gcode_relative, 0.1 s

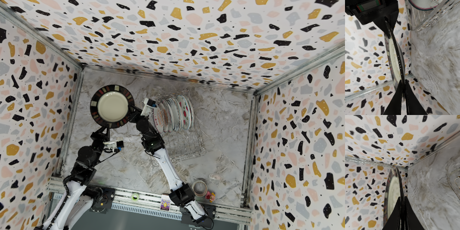R 519 149 235, 66 71 -27, 5 -39 -92, 7. L 401 246 240, 92 -8 -37, -37 4 -93, 5. Camera 399 -89 1119, 12 2 -99, 16 -99 0

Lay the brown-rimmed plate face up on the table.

T1 G91 G1 X0.2 Y-0.1 Z0.6 A0.0 B0.0 C0.0 S0.0
T2 G91 G1 X0.0 Y0.0 Z0.0 A0.0 B0.0 C0.0 S0.0
